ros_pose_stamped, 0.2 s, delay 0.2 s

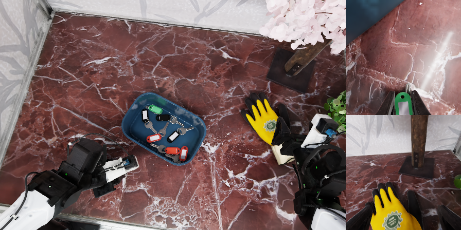R 385 -309 115, 94 8 -32, 5 -99 -9, 88. L 187 177 25, 22 -40 -89, -88 -48 0, 21. Camera 158 15 766, 30 4 -95, 14 -99 1
right_pose: {position: {x: 0.3855, y: -0.3092, z: 0.1154}, orientation: {x: -0.813, y: 0.006, z: -0.579, w: 0.053}}
right_gripper: {position: 0.0879}
left_pose: {position: {x: 0.1868, y: 0.1772, z: 0.0247}, orientation: {x: 0.835, y: -0.496, z: 0.206, w: 0.120}}
left_gripper: {position: 0.0213}

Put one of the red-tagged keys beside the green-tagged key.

right_pose: {position: {x: 0.3855, y: -0.3092, z: 0.1155}, orientation: {x: -0.813, y: 0.006, z: -0.579, w: 0.053}}
right_gripper: {position: 0.0880}
left_pose: {position: {x: 0.1793, y: 0.1753, z: 0.0194}, orientation: {x: 0.826, y: -0.506, z: 0.209, w: 0.135}}
left_gripper: {position: 0.0338}
